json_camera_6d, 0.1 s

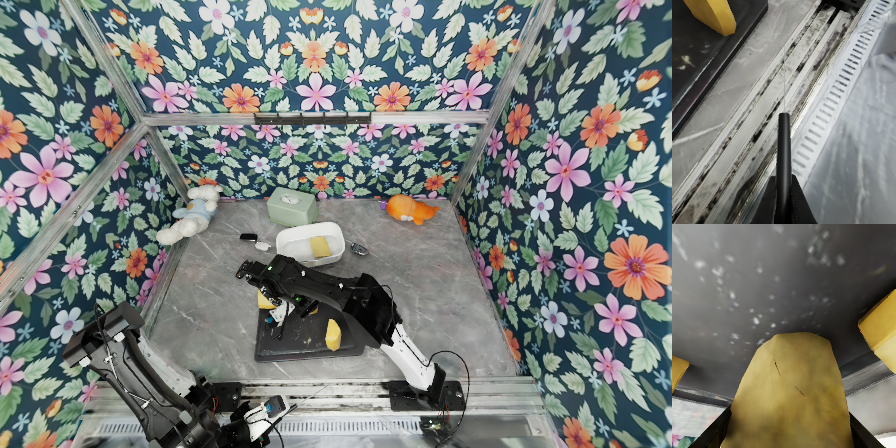R -90 238 857, 25 43 87, -66 -58 48, 66. L -143 463 653, 58 21 78, 51 66 -55, 9. Camera 889, -1 -63 -78
{"right": {"position": [-0.090, 0.238, 0.857], "rotation": [-0.709, 0.691, -0.138, -0.658, -0.579, 0.481], "gripper": 0.066}, "left": {"position": [-0.143, 0.463, 0.653], "rotation": [0.634, -0.720, -0.282, 0.506, 0.662, -0.553], "gripper": 0.009}}

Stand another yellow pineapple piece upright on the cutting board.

{"right": {"position": [-0.089, 0.231, 0.855], "rotation": [-0.711, 0.692, -0.124, -0.659, -0.595, 0.461], "gripper": 0.087}, "left": {"position": [-0.143, 0.463, 0.653], "rotation": [0.633, -0.721, -0.282, 0.507, 0.661, -0.553], "gripper": 0.001}}
